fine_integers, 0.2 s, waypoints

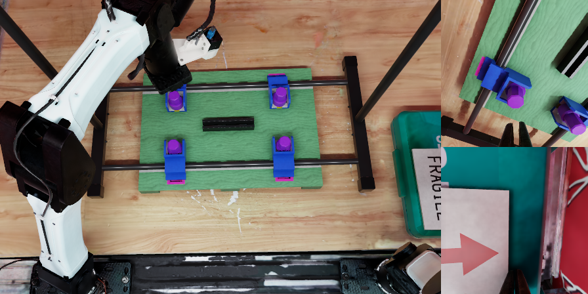R 164 -494 73, 23 -16 -96, 1 -99 16, 4. L 368 120 131, 2 -3 -100, -87 -49 -1, 3. Camera -7 3 846, 32 3 -95, -1 -100 -3
16430,-49423,7262,29574,412,3487,361,36780,11959,13131,27008,-15794,529,321

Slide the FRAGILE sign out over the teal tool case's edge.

15843,-46679,7032,29812,5,3138,268,36764,11965,13111,27010,-15795,514,336
